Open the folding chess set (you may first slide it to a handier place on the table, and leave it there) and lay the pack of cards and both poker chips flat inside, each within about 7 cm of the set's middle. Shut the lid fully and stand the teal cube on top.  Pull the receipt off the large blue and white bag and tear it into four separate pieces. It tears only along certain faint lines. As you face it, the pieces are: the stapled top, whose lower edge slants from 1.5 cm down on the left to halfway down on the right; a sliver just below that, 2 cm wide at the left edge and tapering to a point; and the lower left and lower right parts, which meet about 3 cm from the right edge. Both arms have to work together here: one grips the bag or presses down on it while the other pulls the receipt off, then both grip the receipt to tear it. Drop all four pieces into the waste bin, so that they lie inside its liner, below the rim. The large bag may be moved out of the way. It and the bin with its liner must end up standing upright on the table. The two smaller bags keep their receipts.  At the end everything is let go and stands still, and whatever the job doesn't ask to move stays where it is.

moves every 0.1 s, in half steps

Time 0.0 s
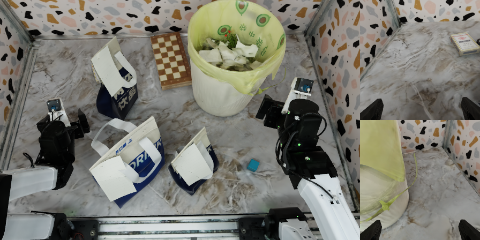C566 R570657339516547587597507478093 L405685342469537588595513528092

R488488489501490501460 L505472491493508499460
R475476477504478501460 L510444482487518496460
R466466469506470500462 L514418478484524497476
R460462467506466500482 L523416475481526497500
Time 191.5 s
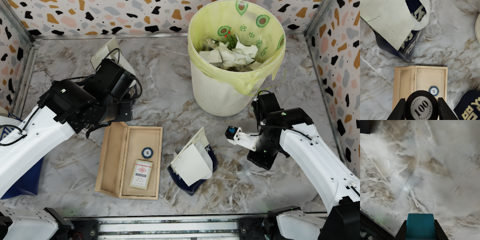C566 R556687305502600498550501586029 L458654329499588547600499504038

L530514484514488491500
L529516494515484489500
L531526498516482491500
L532544494515480495500
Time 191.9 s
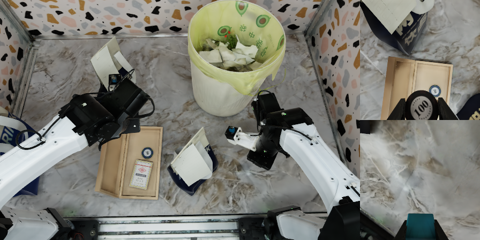C566 R556687305502600498550501586029 L460663325492588547599503510038

L532534497512486495500
L529534504515482492500
L527536508519480490500
L527548506518480492500
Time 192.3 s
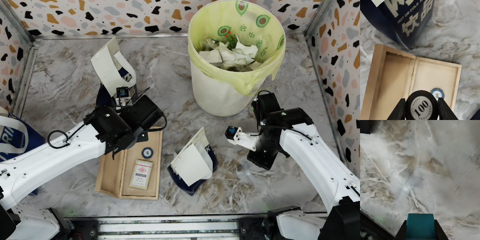C566 R556687305502600498550501586029 L461674323484587547598508518038

L529538507516484491500
L526528513519484488500
L524518516520484486500
L522516514518486486500
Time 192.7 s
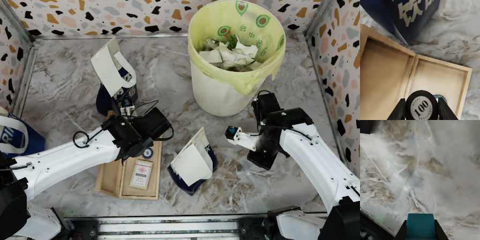C566 R556687305502600498550501586029 L462683323479585548596509525038

L522514514516488488500
L522506514516490488500
L522502512515492486500
L522498509513494488500
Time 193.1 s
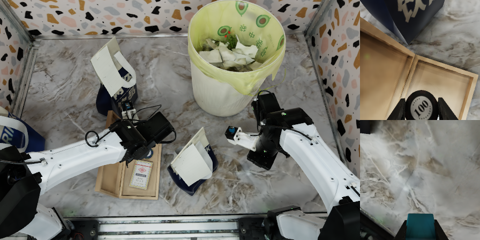C566 R556687305502600498550501586029 L462688324476583550595508531038

L522498509512494489500
L520498507512496489500
L520500507511496491500
L519494506509496490500
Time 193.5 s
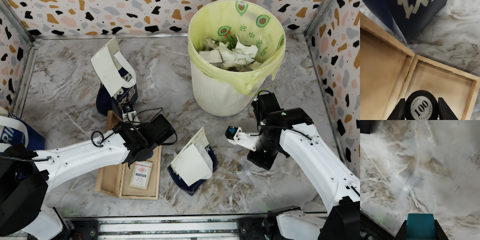C566 R556687305502600498550501586029 L462691324475583550594508534038

L520490507509498490500
L520484505509500490500
L519482506509500490500
L519482503508502491500
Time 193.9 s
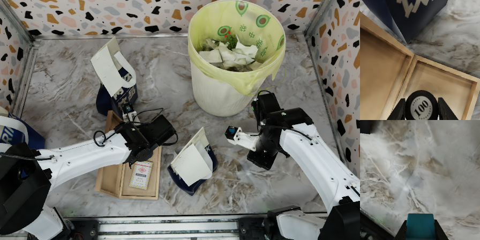C566 R556687305502600498550501586029 L462692325475582551593507535038

L519482503508502491500
L516482503507502493500
L510484504505500494500
L504484504505500494500
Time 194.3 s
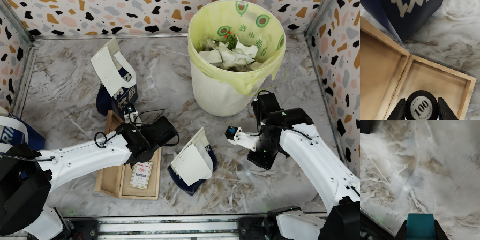C566 R556687305502600498550501586029 L464691325477582552594505534038

L504486504504500496500
L503488503
L501496501
hold
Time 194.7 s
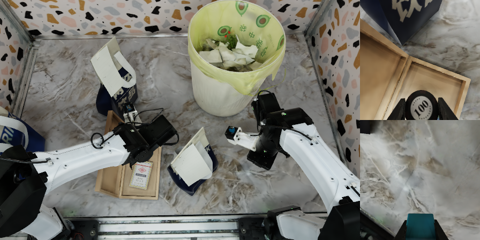C566 R556687305502600498550501586029 L464690325478581554594502535038

hold
L497520497
L494538495
L493540493
L494542495
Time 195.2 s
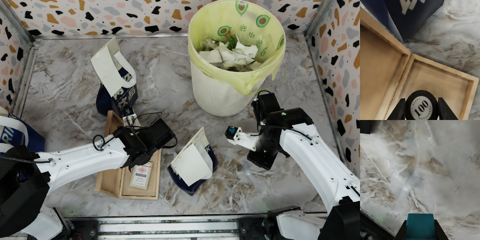C566 R556687305502600498550501586029 L463693324478581554594502535038

L500538500
L499540499
L499542499
L499540499
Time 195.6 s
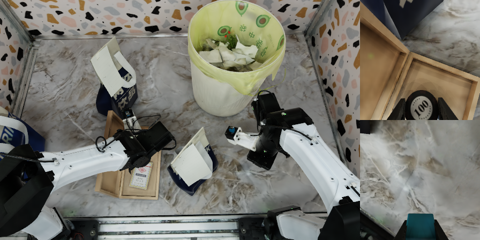C566 R556687305502600498550501586029 L463696324479581555594500535038

L499538499
L499538499
L497538497
L496540496496502504500
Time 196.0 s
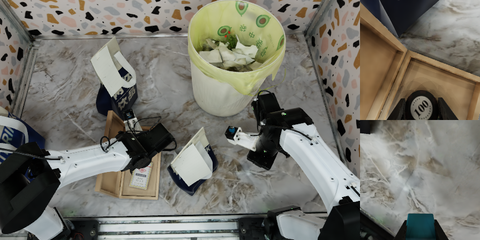C566 R556687305502600498550501586029 L463699324480581555594500535038

L496532496496502504500
L496526496496502504500
L497522497496500504514
L496522496496500504509
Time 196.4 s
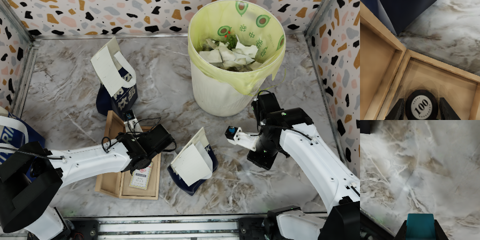C566 R556687305502600498550501586029 L464700325480581556594499535045

L493522496495500506505
L494522495495502506500
L494520495495502506500
L496512496
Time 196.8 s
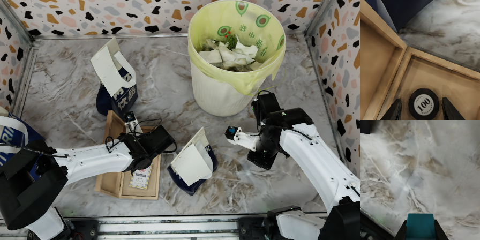C566 R556687305502600498550501586029 L463702324479581554594501535048

L499506499
hold
hold
hold
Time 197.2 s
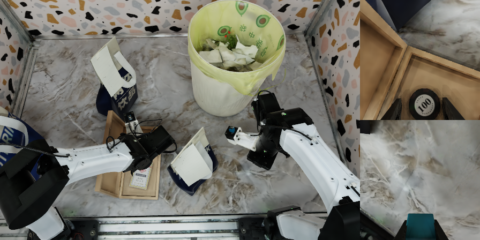C566 R556687305502600498550501586029 L463703324478581554594502534048

L500464500
L503424500
L506402503497518500500
L510386504497532497500
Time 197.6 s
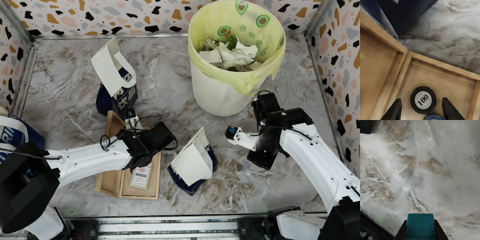C566 R556687305502600498550501586029 L464695324480581555595503530048

L503398497494544497500
L500414494490550502500
L500424494490554502482
L504426493490556502482
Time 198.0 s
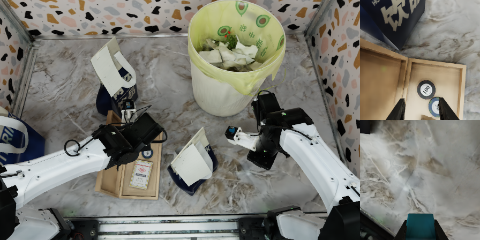C566 R556687305502600498550501586029 L462684324491583555599506508035

L501426493492558500490
L500424492490558499500
L497426492491558498500
L494426492491560498500
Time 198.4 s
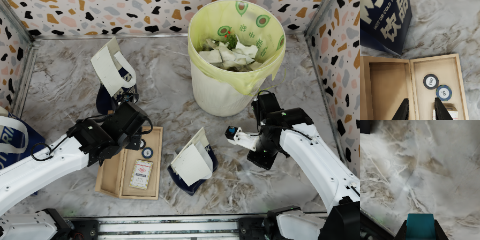C566 R556687305502600498550501586029 L460676323502586551598507483030

L487434488494560497500
L482438487494562497500
L478444483496562496500
L475448483494564495500
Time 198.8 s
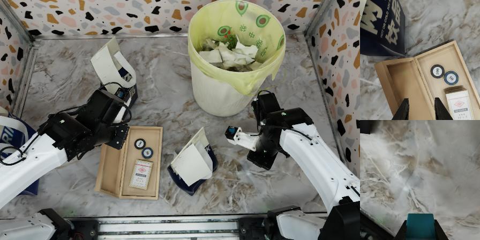C566 R556687305502600498550501586029 L454670322513589544591508458030

L473454482495564493500
L472458480498566493500
L469464478500566492500
L469466478501568490500
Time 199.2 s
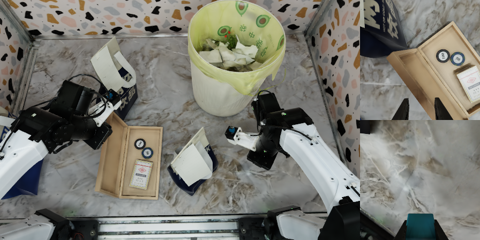C566 R556687305502600498550501586029 L444669321521592534577505437030

L466472478502568489500
L466474478504568487500
L470478479505566486500
L478480483506562484500
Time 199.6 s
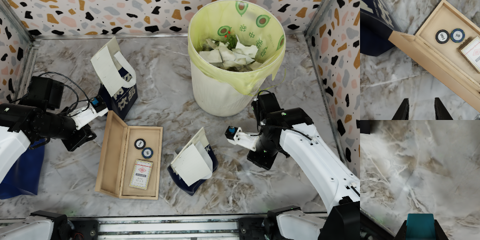C566 R556687305502600498550501586029 L434669318530592524559502419030

L486484485506554484500
L502482489505540486500
L505482491505534486500
L507480495505530486500
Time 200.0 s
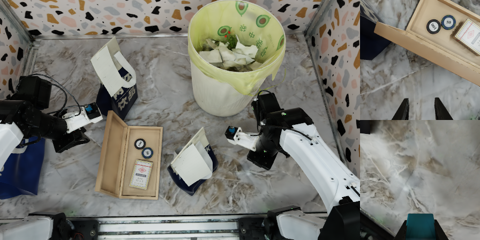C566 R556687305502600498550501586029 L431671317536592517543500410030

L500482497505524486500
L501482499505522486500
L503482497505520486500
L503482497505518486500
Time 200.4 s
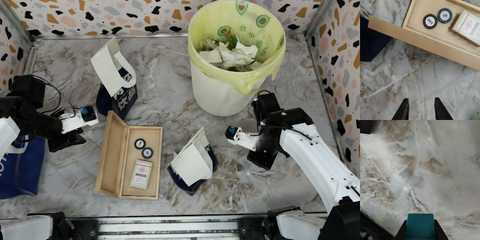C566 R556687305502600498550501586029 L428672316538591513534500406030

L504482498504518487500
L508478500504512487500
L513476501504508487500
L516474501505504486500
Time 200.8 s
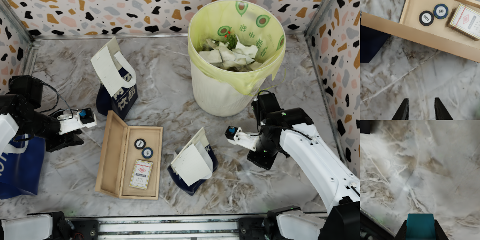C566 R556687305502600498550501586029 L427673316539591511529499404030

L514474502505502486500
L514474502504502487500
L514474502504500487500
L514478502504500490500
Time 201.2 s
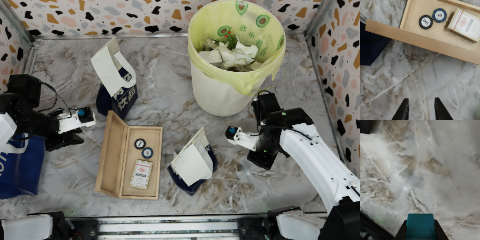C566 R556687305502600498550501586029 L428671316542590512528500404030

L510486501502500491500
L504492498
L503492500
L500494500
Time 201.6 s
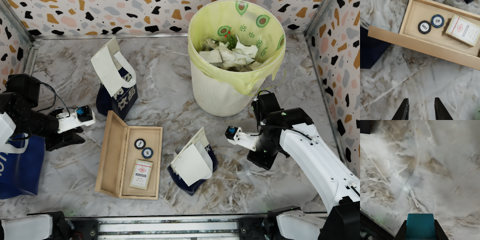C566 R556687305502600498550501586029 L429670316545589512528498404030

hold
hold
hold
hold
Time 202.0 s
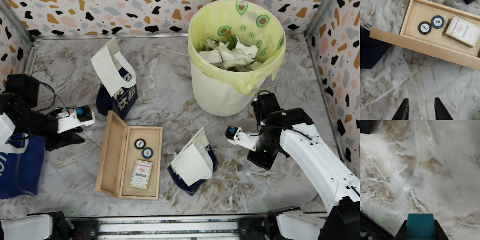C566 R556687305502600498550501586029 L429670316545588512528499404030

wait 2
L516526501
L533552500
L537562498
L551558500
